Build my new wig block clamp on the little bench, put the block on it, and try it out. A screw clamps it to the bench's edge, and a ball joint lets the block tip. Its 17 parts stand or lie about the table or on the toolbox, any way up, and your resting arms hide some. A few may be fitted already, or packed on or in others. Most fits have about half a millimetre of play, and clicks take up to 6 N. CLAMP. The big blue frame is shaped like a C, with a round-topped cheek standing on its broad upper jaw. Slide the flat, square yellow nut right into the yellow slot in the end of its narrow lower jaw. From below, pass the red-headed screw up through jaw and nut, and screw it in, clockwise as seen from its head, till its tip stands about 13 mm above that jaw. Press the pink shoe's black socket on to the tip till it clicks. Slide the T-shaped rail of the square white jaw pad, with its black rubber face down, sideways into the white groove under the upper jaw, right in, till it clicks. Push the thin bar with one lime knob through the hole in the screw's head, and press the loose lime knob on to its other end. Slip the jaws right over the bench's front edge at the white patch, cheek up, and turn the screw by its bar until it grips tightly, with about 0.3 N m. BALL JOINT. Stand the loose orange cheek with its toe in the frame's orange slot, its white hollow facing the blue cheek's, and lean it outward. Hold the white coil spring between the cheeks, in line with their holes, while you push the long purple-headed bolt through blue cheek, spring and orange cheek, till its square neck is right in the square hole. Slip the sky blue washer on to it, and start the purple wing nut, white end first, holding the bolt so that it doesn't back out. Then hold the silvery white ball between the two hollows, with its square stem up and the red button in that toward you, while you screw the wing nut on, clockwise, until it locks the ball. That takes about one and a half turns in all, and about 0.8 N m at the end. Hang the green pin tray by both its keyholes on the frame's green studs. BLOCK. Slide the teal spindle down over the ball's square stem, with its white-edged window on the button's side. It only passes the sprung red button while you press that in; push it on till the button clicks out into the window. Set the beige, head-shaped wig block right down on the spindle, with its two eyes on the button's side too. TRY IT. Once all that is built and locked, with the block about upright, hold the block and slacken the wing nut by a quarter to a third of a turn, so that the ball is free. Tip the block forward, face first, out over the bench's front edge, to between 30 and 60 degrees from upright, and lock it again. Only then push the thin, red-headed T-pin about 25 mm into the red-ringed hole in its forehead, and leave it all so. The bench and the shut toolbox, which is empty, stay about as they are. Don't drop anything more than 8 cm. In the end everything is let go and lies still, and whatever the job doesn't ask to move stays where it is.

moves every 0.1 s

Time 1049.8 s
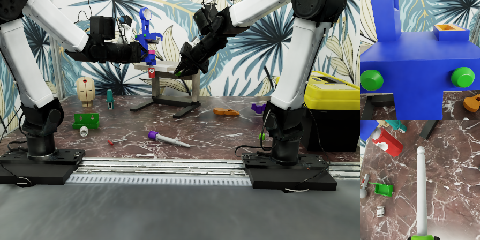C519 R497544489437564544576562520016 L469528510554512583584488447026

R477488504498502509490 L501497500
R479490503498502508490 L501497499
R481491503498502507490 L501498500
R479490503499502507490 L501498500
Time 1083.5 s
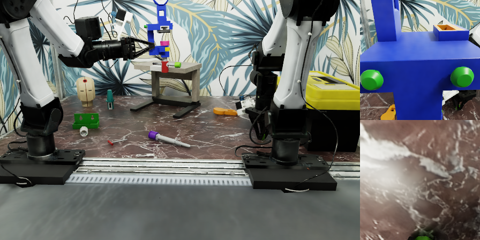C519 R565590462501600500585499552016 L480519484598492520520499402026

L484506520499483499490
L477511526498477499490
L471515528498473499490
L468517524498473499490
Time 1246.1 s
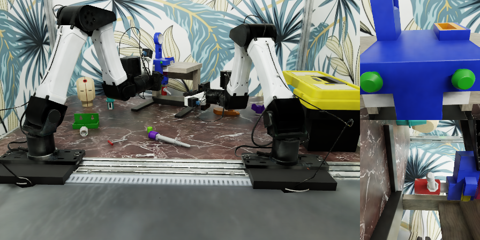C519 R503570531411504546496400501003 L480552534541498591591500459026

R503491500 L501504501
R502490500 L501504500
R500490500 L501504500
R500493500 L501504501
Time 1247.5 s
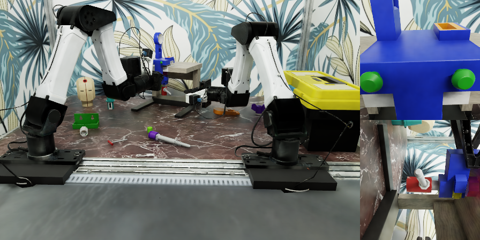C519 R503567531411504545496400500003 L480552534541498591591500459026

R493499496503506500496 L501504500
R486496492506512501500 L501504500
R482496487507515501500 L501504500
R475492483509514501500 L501504501
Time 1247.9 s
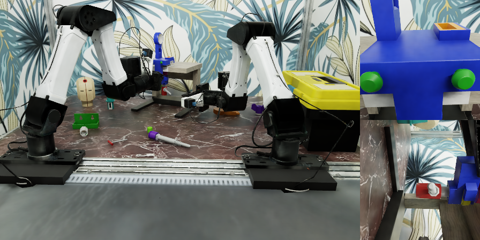C519 R500571527415505552495400502000 L480552534541498591591500459026

R476488484510513501500 L501504501
R480487486511514500500 L501504501
R481489488509512500500 L501504501
R480492488508510499500 L501504501
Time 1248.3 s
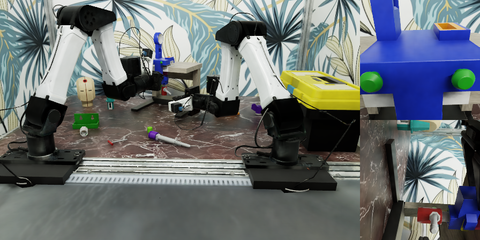C519 R492572520419504559494400499000 L480552534541498591591500459026

R482492496507507499500 L501504500
R485494503505504499500 L501504500
R487493510505503499500 L501504501
R486494514505502499500 L501504501
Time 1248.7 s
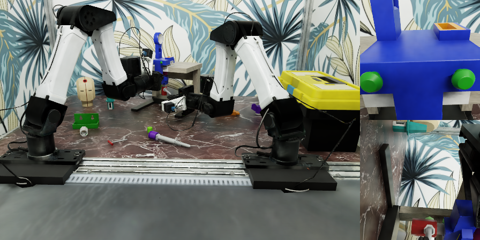C519 R487569521421502562494400496000 L480552534541498591591500459026

R488498512503501499500 L500504501
R491503510 L501504501
R497508507 L501504500
R500510506500499498500 L501504501
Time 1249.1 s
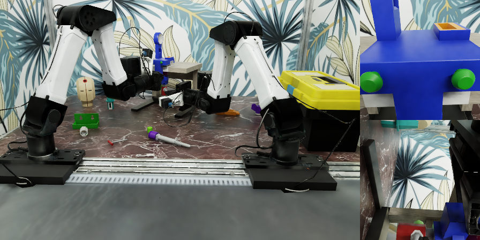C519 R485566524421500562495400493000 L480552534541498591591500459026

R503511505499499498500 L501504501
R505510505498498499500 L501504500
R507511505497498499500 L501504500
R507511506497497499500 L501504501
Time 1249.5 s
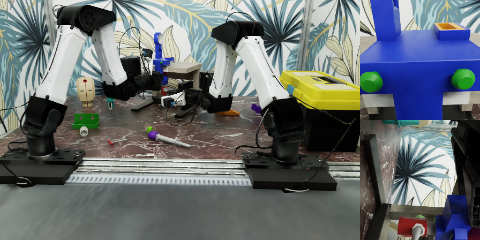C519 R487567526421501561495400494000 L480552534541498591591500459026

R505510506497497500500 L500504501
R504509506497496500500 L501504500
R504510505496496500500 L501504500
R504511506495496500500 L500504501
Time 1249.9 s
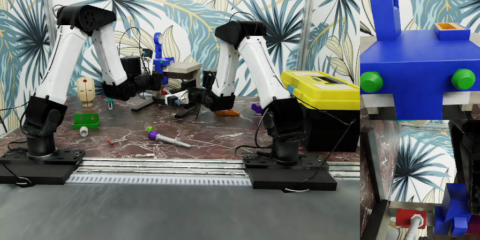C519 R490566528420501559496400495000 L480552534541498591591500459026

R503511506495497500500 L501504500
R502511506496497500500 L501504500
R501511505496498500500 L501504500
R501511505496498500500 L501504501
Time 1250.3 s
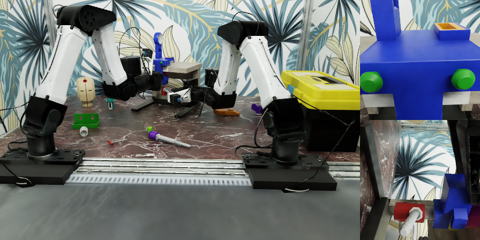C519 R491565530419501558497400497000 L480552534541498591591500459026

R502512506496498500500 L501504501
R502512507496499500500 L501504500
R501512505497499500500 L501504501
R499514502497499500500 L501504500
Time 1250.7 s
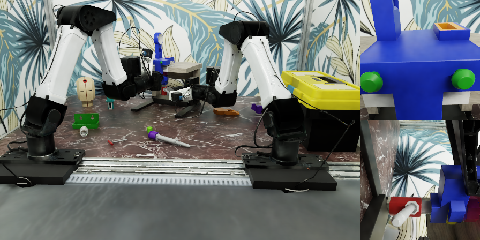C519 R492564532418501558498400498000 L480552534541498591591500459026

R498516500497499499500 L501504500
R498516500497499499500 L501504500
R498514500 L501504500
R498514500 L501504500
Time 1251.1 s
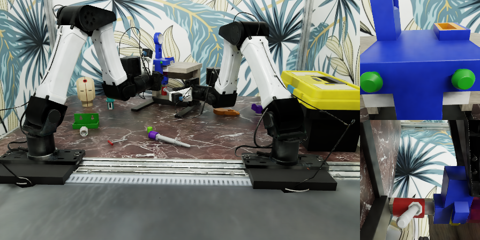C519 R492566532418501557498400499000 L480552534541498591591500459026

R499512500 L501504500
R499507500 L501504500
L501504500
L501504500
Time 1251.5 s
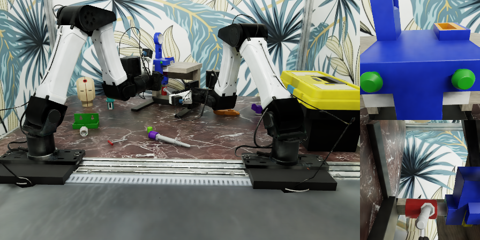C519 R492568532418503557497400501000 L480552534541498591591500459026

L500504501
L501504500
L501504500
R500500500500500500522 L501504500
R500500500500500500522 L500504501
R500500500500500500515 L501504500
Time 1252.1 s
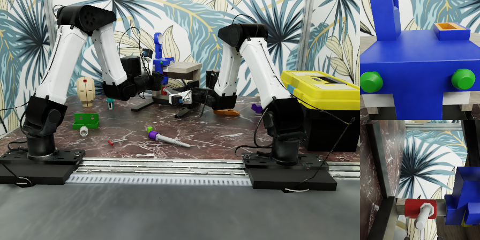C519 R492568532418503557497400501022 L480552534541498591591500459026

L501504500
L501504500
L501504501
R496499497 L500504501
R492498495501500501500 L501504500
R491498494 L501504500
R490498493 L500504501
R489498492 L500504501
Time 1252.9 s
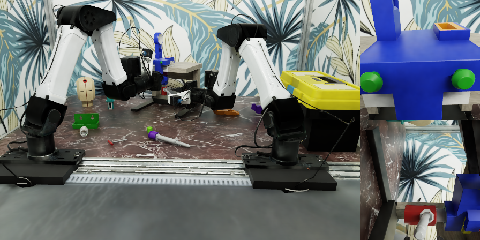C519 R490568531417503556497400501022 L480552534541498591591500459026

R491498492 L501504500
R494498494 L501504500
R495499493 L500504501
R494499493 L501504501
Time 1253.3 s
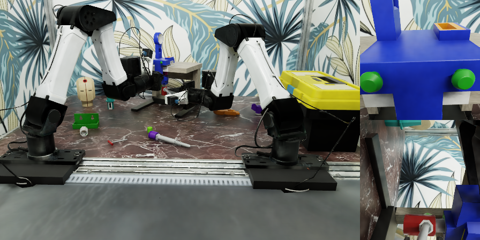C519 R488568530417503556497400501022 L480552534541498591591500459026

R494499492501501501500 L501504500
R496498494 L501504500
R499498495 L501504500
R500499496 L501504500
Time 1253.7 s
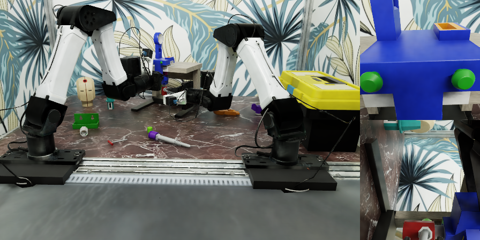C519 R486568529417502555498400500022 L480552534541498591591500459026

R500499497 L501504500
R500499497 L501504500
R500499497 L501504500
R500499497 L501504500
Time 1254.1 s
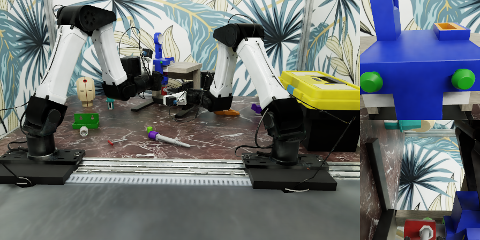C519 R487568529417502556498400500022 L480552534541498591591500459026

R499498498 L501504501
R500497499 L501504500
R500498500 L500504501
L501504500
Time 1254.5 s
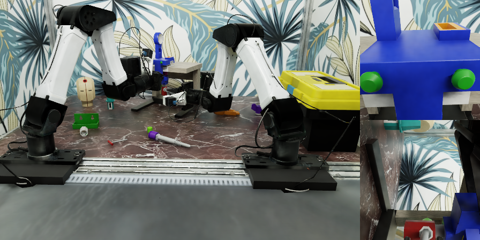C519 R487568528418502557498400500022 L480552534541498591591500459026

L501504500
L501504500
R500499500500500500495 L501504501
R500499500500500500495 L501504500
R500499500500500500495 L501504500
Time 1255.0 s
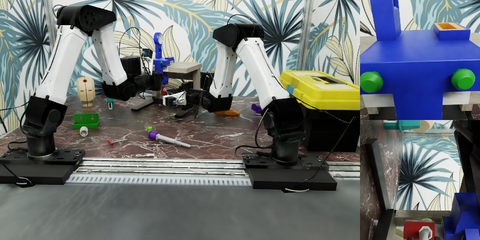C519 R487568528418502557498400500017 L480552534541498591591500459026

R500499500500500500495 L501504500
R500499500500500500495 L501504500
R500499500500500500495 L501504500
R500499500500500500495 L500504501
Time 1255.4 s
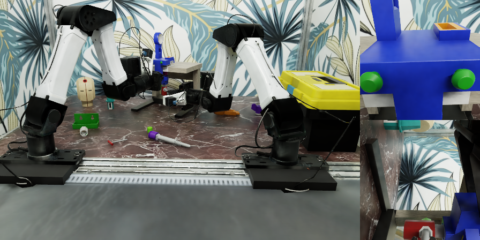C519 R487568528418502557498400500010 L480552534541498591591500459026

R500499500500500500495 L501504501
R500500500500500500495 L501504501
R500502500499500500495 L501504500
R500501500499500500495 L500504501
R500501500499500500495 L500504501
R500502500499500500508 L501504500
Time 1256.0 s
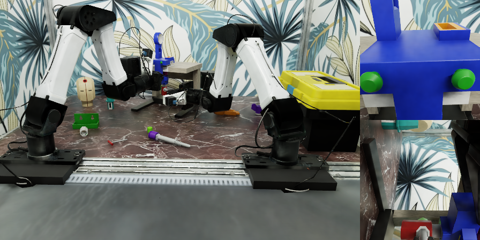C519 R487567528418501557499400499008 L480552534541498591591500459026

L501504500
L501504501
L501504500
L501504500
L501504500
L501504500
L501504500
L501504500
L501504501
L500504501
L501504500
L501504500
R500502500500497499500 L500504501
R501502500499494499500 L501504500
R501502501499492499500 L501504500
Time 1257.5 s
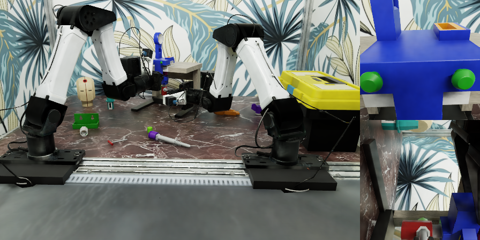C519 R487567528417501556499400499008 L480552534541498591591500459026

R501502501499491499500 L500504501
R499502502500490499500 L501504500
R499503502500490499500 L501504500
R498503503500489500500 L501504500
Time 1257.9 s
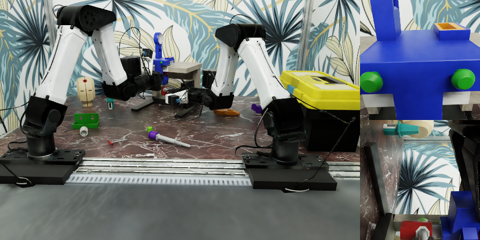C519 R487567529414502550498400501008 L480552534541498591591500459026

R498503503501489500500 L501504500
R498503503501489500500 L501504501
R498503503501490500500 L500504501
R498503503501490499500 L501504500
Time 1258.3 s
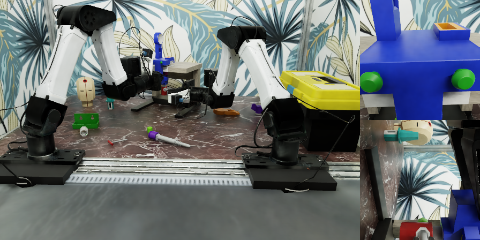C519 R487567530410501543499400500008 L480552534541498591591500459026

R499503503501490499500 L501504500
R499503504501490499500 L501504500
R499503504501490500500 L501504500
R499504503501490500500 L501504501
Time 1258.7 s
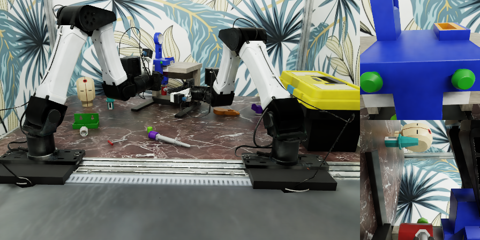C519 R487567532407502537499400501008 L480552534541498591591500459026

R500503503501490500500 L501504500
R500503502501490500500 L501504500
R500503502501489499500 L501504500
R500503503502490500500 L500504501
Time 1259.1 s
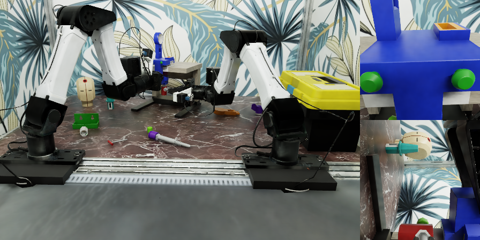C519 R487567533404501528499400501008 L480552534541498591591500459026

R500503504502491500500 L501504500
R500502504503492500500 L501504500
R500501505502492500500 L501504500
R500501504502494500500 L501504500
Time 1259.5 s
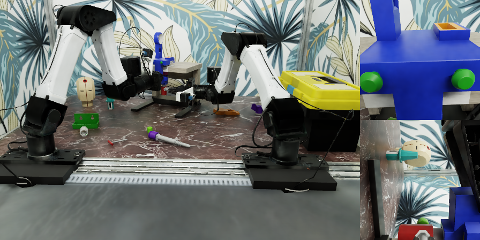C519 R487567533402501521499400501008 L480552534541498591591501459026

R499502504502496500500 L501504500
R500502503502498500500 L501504500
R500502503 L501504500
R501502503 L501504500
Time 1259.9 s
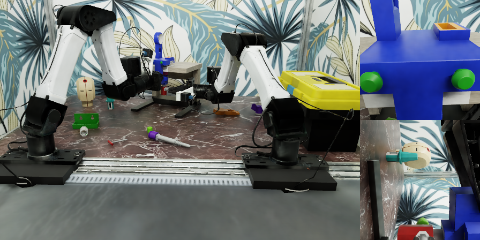C519 R487567534402501519499400501008 L480552534541498591591501459026

R501502503 L501504500
R501502502 L501504500
R501502502 L501504500
R501502501 L501504500
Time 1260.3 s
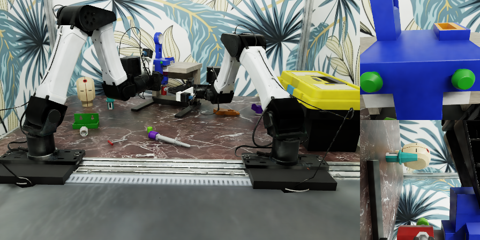C519 R487567534402500518500400500008 L480552534541498591591501459026

L501504500
L501504500
L501504500
L501504500
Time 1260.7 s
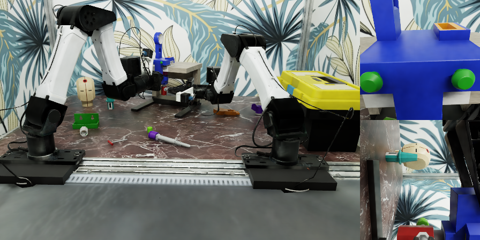C519 R487567534402500518500400499008 L480552534541498591591501459026

R501501500500500500516 L501504500
R501501500500500500516 L501504500
R500500500500500500509 L501504500
R500498500 L501504500
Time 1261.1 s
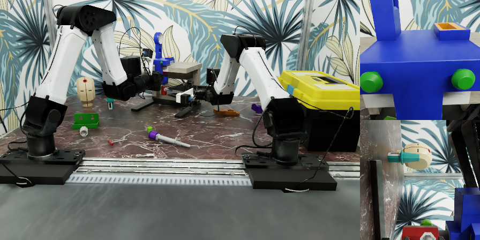C519 R487568534402501518499400500023 L480552534541498591591501459026

R500497500 L501504500
R500497500 L501504500
R498495499502504500500 L501504500
R496494498503508501500 L501504500
R496494496502510501500 L501504500
R495488495503510501500 L501504500
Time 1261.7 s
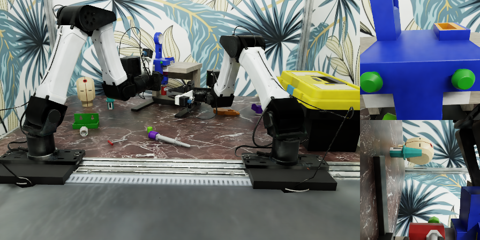C519 R487570534403501525499400499023 L480552534541498591591501459026

R494488494502509501500 L501504500
R494488493501509501500 L501504500
R494488492501508501500 L501504500
R494488491500507500500 L501504500
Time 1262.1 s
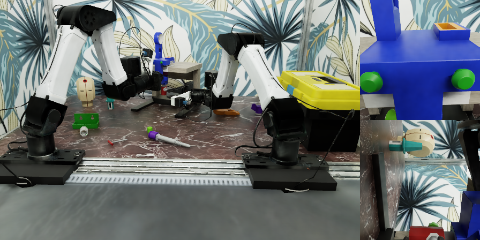C519 R486570532405501532499400498023 L480552534541498591591501459026

R495488493501505500500 L501504500
R496488493501504501500 L501504500
R495489492501504501500 L501504500
R495488491501503501500 L501504500
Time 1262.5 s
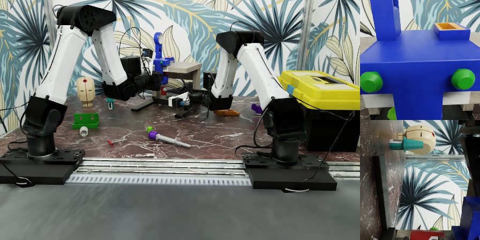C519 R485570531407501537498400499023 L480552534541498591591501459026

R495488492 L501504500
R497488495 L501504500
R498488496 L501504500
R497488495 L501504500
